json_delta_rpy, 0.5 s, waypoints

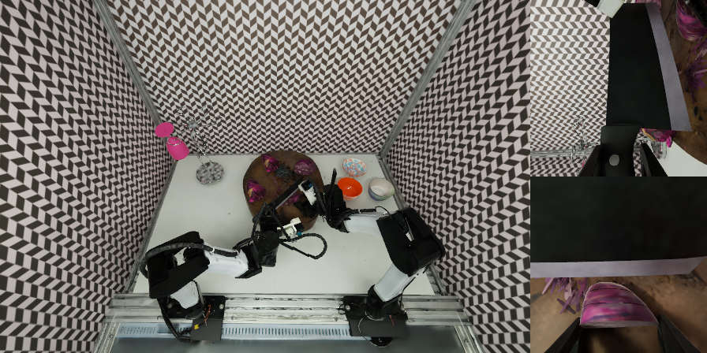R 387 -84 90, 60 61 -52, 71 -70 0, 59. L 287 42 190, 99 -7 -7, -7 1 -100, 31. Camera -112 46 882, 62 2 -78, 1 -100 -2

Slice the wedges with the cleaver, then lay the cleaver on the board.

{"right": {"position": {"x": -1.6, "y": 1.5, "z": 0.0}, "rotation": {"roll": 0.3, "pitch": -0.1, "yaw": 0.4}, "grip": 0.57}, "left": {"position": {"x": 0.0, "y": 0.0, "z": -18.0}, "rotation": {"roll": 0.0, "pitch": -0.2, "yaw": -0.1}, "grip": 0.00}}
